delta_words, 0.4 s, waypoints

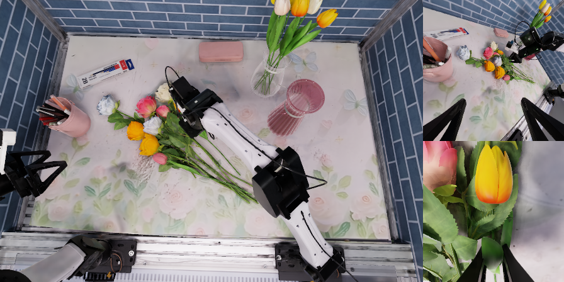R -47 733 254, -11 98 14, 76 -1 65, 21. L -386 552 102, 61 54 57, 79 -49 -37, 92. Camera 747, 1 96 26, 100 -1 0

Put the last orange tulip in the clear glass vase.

R right 2 up 32 near 1 tipaway 4 tipleft 3 close 21 L right 0
